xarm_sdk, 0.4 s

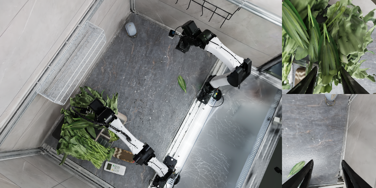R 318 -406 210, 46 -12 -88, 12 -97 20, 70. L 501 216 185, 35 15 -93, 32 -95 -3, 57. Camera 235 199 1312, 11 -19 -98, -86 -50 0
right.set_servo_cartesian([318.3, -405.6, 209.6, 167.0, -25.6, 12.9])
right.set_gripper_position(621)
left.set_servo_cartesian([500.6, 215.8, 184.8, -178.2, -22.2, 18.1])
left.set_gripper_position(501)

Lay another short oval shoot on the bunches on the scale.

right.set_servo_cartesian([318.3, -405.6, 209.5, 167.1, -25.5, 12.9])
left.set_servo_cartesian([499.7, 206.3, 230.5, -180.6, -27.0, 17.7])
left.set_gripper_position(504)
